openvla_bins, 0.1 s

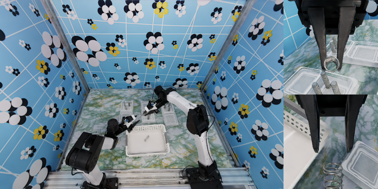R 27 136 839, -77 61 17, -54 -77 33, 15. L -34 169 815, 80 -37 47, 55 77 -33, 35. Camera 878, 1 -66 -75

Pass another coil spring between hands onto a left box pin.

128 128 128 128 128 128 0 132 125 128 128 128 128 96
